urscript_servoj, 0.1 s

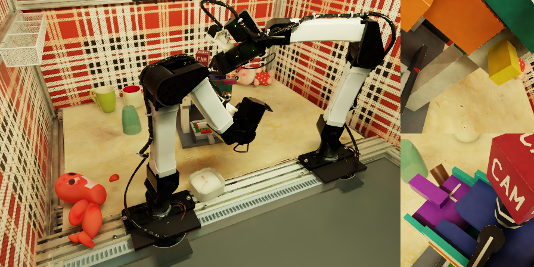R joints 60 83 80 -37 24 18, 268 19 290, 70 40 -59, 50 -87 0, 31. L joints -82 95 36 35 -63 -67, 200 -30 147, 93 -30 -20, -7 -71 70, 0. Camera -517 394 640, 75 -32 -58, -39 -92 0
servoj([1.0473, 1.4456, 1.4034, -0.6376, 0.4212, 0.3082]) # right
rq_move(169) # right
servoj([-1.4261, 1.6617, 0.6314, 0.6063, -1.1011, -1.1725]) # left
rq_move(255) # left

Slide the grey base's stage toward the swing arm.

rq_move(172) # right
servoj([-1.4078, 1.6093, 0.6073, 0.4416, -1.0239, -1.0361]) # left
